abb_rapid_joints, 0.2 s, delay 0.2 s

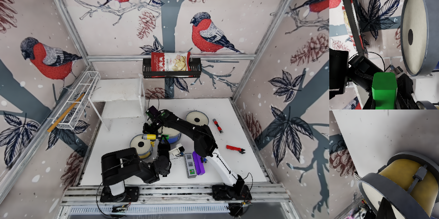R joints 50 143 131 -51 -35 58, 302 195 109, -21 66 -72, -8 -75 -66, 0. L joints -70 100 24 80 -71 99, 255 66 179, 100 3 1, 1 9 -100, 24. Camera -124 59 879, 65 -1 -76, -1 -100 0
T_ROB_R: MoveAbsJ [49.7,142.5,130.7,-51.1,-35.1,57.5], vmax, fine, tool0;
T_ROB_R: g_MoveTo 0.0;
T_ROB_L: MoveAbsJ [-70.0,99.5,24.4,79.7,-71.1,99.1], vmax, fine, tool0;
T_ROB_L: g_MoveTo 23.6;

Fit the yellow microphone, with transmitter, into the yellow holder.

T_ROB_R: MoveAbsJ [49.7,142.6,130.3,-52.4,-34.1,57.6], vmax, fine, tool0;
T_ROB_L: MoveAbsJ [-69.6,98.3,23.4,79.7,-71.9,98.6], vmax, fine, tool0;
T_ROB_L: g_MoveTo 0.0;
